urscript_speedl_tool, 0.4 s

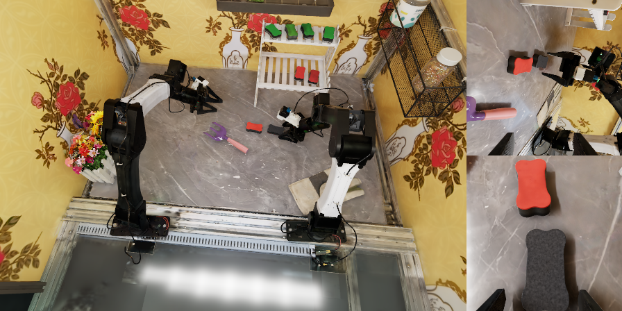R 200 871 570, -67 70 23, 32 0 95, 59. L -73 749 610, 89 46 -2, 46 -88 11, 50. Camera 897, -1 89 46, 100 1 0

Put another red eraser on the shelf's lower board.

speedl(in_tool([-0.001, -0.003, 0.003, 0.02, 0.00, 0.00]), a=5) # right
rq_move(96) # right
speedl(in_tool([0.000, 0.000, 0.000, 0.00, 0.00, 0.00]), a=5) # left
rq_move(116) # left
